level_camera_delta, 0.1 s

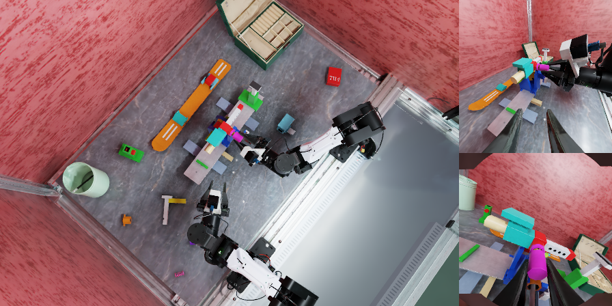R 39 1149 290, -81 1 59, 51 -49 71, 24. L -32 1135 128, 18 14 97, 98 0 -18, 34. Camera 1323, 0 98 20, 100 0 0

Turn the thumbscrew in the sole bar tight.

R497497503456500532495 L500500500500500500501
